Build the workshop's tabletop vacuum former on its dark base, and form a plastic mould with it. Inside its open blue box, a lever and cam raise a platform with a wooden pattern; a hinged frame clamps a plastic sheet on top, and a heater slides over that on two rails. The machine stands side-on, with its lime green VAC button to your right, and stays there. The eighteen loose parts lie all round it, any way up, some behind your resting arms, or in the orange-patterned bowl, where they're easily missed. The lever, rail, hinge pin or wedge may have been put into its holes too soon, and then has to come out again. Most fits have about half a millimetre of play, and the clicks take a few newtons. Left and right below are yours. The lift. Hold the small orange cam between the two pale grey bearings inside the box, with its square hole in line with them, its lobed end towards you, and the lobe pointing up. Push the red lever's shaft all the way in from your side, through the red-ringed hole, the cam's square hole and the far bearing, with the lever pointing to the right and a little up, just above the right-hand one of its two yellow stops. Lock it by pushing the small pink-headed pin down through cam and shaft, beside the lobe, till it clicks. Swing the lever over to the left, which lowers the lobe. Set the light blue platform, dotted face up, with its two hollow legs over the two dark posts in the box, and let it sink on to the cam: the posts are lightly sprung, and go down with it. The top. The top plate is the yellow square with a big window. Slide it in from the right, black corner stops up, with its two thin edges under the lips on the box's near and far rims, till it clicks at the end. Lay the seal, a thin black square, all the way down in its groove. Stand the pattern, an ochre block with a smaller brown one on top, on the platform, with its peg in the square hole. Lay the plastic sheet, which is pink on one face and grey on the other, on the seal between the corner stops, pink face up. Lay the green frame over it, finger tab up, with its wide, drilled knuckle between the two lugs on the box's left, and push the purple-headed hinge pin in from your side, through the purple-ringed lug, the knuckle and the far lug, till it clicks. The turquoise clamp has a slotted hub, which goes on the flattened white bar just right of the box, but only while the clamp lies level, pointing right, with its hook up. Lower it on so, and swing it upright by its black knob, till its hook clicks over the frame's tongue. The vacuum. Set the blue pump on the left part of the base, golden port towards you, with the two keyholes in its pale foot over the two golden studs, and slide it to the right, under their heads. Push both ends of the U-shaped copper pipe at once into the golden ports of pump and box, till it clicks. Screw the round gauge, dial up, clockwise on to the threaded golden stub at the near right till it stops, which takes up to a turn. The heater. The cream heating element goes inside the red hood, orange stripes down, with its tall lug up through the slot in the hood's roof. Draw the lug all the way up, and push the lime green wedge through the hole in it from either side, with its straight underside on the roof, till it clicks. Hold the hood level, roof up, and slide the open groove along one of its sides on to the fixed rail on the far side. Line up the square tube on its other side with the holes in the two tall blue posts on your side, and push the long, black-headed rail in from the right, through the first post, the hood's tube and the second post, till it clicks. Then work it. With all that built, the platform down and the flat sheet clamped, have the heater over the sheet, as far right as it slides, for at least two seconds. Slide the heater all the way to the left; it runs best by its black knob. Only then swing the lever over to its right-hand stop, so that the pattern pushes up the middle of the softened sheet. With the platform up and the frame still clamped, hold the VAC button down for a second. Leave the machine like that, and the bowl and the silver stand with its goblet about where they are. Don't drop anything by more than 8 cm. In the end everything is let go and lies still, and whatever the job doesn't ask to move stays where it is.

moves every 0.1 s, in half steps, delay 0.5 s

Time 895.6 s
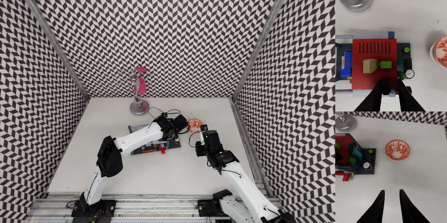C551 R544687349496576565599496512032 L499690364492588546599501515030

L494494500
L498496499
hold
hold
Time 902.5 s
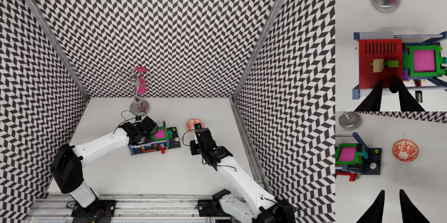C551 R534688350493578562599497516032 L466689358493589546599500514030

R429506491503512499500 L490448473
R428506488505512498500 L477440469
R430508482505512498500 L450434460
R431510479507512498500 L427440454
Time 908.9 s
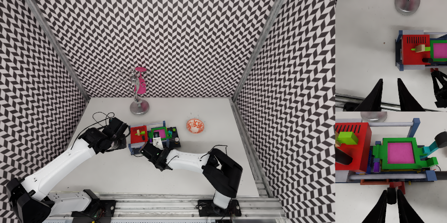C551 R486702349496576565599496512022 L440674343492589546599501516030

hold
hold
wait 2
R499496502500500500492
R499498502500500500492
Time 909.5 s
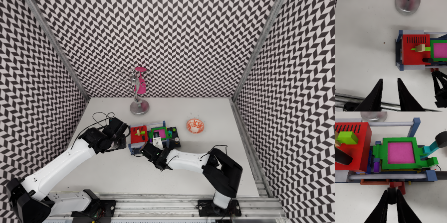C551 R486703349496576565599496512018 L439674343492589546599501516030

R500498500500500500493
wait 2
R506496500
R510492501
R524488504
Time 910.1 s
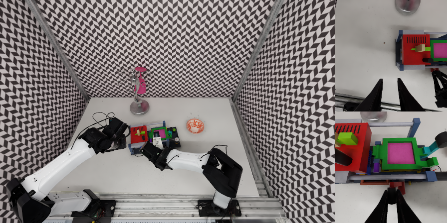C551 R486702349496576564599496511017 L439674343492589546599501516030

R536486506
R549484506
R557488507
R557496507
R554502508
R551508507
R552514507
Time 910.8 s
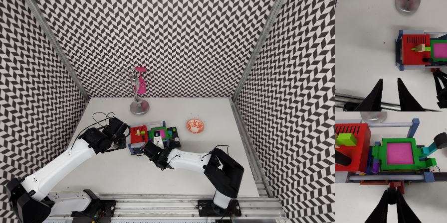C551 R487702350495577564599497512017 L439674343492589546599501516030

R551520507
R549524506
R540528505
R532528505
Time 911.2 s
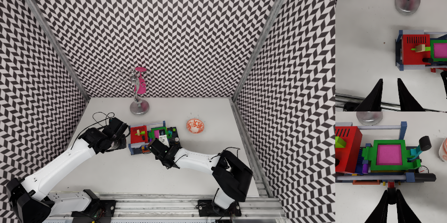C551 R494701351495577564599496513017 L439674343492589546599501516030

R520520503
R512516502504500506490
R510514501504500506490
R510514501504500506504
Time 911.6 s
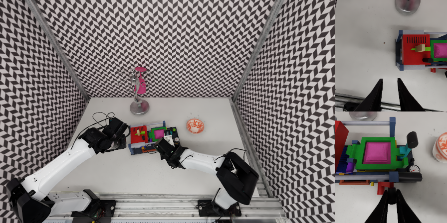C551 R501703352497577564599494512017 L439674343492589546599501516030

R508516501502500507500
R508512501502502505500
R506512500
R506514500503502503490
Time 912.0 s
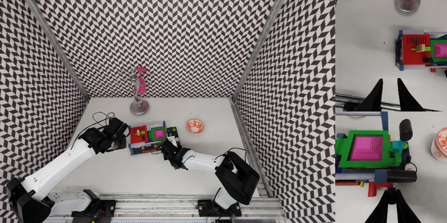C551 R505707353497577564599493512017 L439674343492589546599501516030

R506514500
R506512500503502503504
R504508499
R504506499
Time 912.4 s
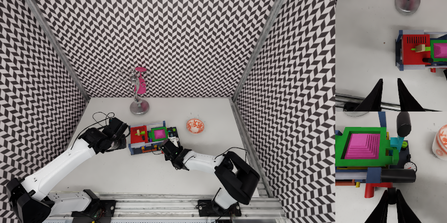C551 R506709353496577564599494512017 L439674343492589546599501516030

R504506499503502503490
R504506499
R503504499501502503504
R503502499
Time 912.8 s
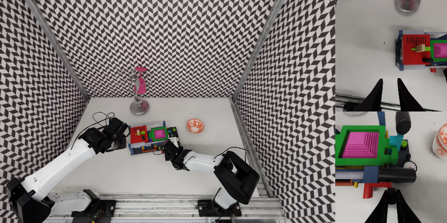C551 R506710353496577564599494512017 L439674343492589546599501516030

R503502499501502503490
hold
R503502499500500500504
hold
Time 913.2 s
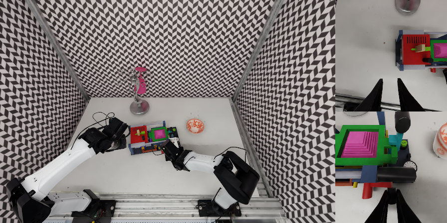C551 R506710353496576564599495512017 L439674343492589546599501516030

R503502499500502500490
hold
R503502499500500500504
hold
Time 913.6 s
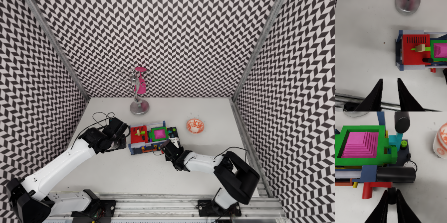C551 R506710353495576565599496512017 L439674343492589546599501516030

R503502499500500500490
hold
R501502498500500500514
R501502498500500500513
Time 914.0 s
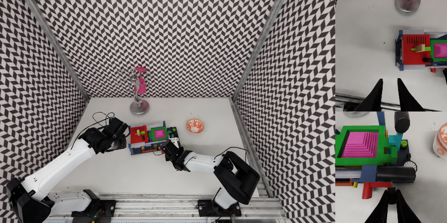C551 R506710353495576565599496512017 L439674343492589546599501516030

R501502498498500499510
hold
hold
hold
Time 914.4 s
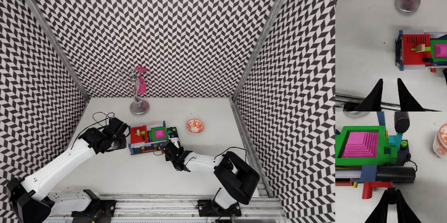C551 R506710353495576565599496512018 L439674343492589546599501516030

hold
hold
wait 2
R497496501
R497496503
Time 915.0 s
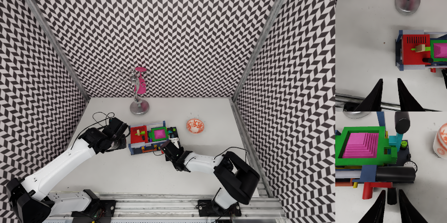C551 R506710353495575565599496512029 L439674343492589546599501516030

R497496503
hold
hold
hold
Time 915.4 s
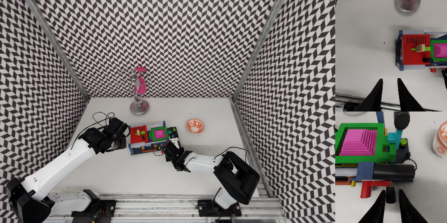C551 R507711352496576565599495512029 L439674343492589546599501516030

R500488487
R500476475
R517454463
R531434458
R558436478499502502500
R578458495493502502500
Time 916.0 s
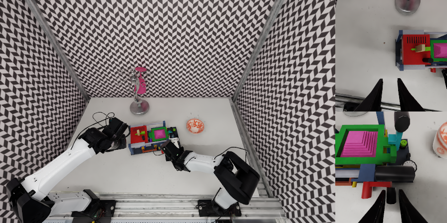C551 R506710353496576564599496512029 L439674343492589546599501516030

R582486503486500497500
R573502514473496504500
R557506519464490513500
R539500541457488521471
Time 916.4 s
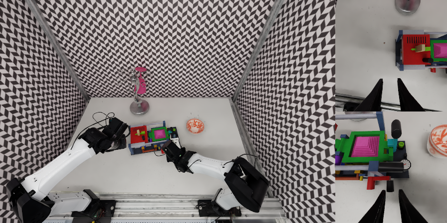C551 R508703349493576565599499512029 L439674343492589546599501516030

R516496552456486529471
R491504552454482531489
R481512549451482532500
R465512545450484534500
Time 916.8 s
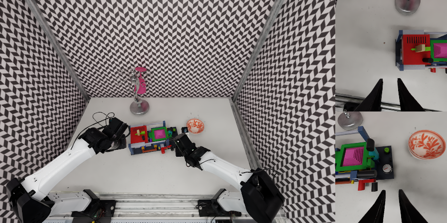C551 R522698353495579560600503505029 L439674343492589546599501516030

R459510545450486534500
R451516538450488536500
R446520534448490535500
R440530522451492532500
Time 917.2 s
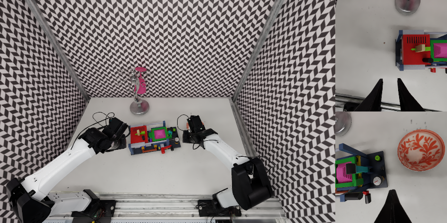C551 R528697366485589544599517500000 L439674343492589546599501516030

R439534511455494527500
R451530494463496521500
R458528492474496514500
R463526490484496509500
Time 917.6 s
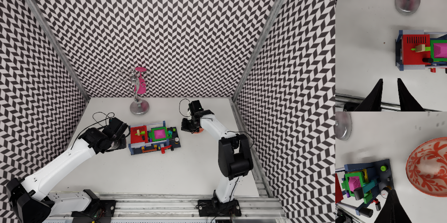C551 R523698380469592524595532497000 L439674343492589546599501516030

R464526494489496507500
R467522493492496506500
R469520498494496504500
R473518499496496505500
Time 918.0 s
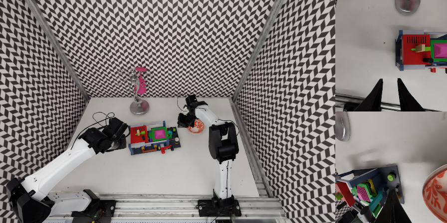C551 R516703386459591508590542491000 L439674343492589546599501516030

R474518502499496504500
R474518502499496504500
R477514500499496504500
R479514499
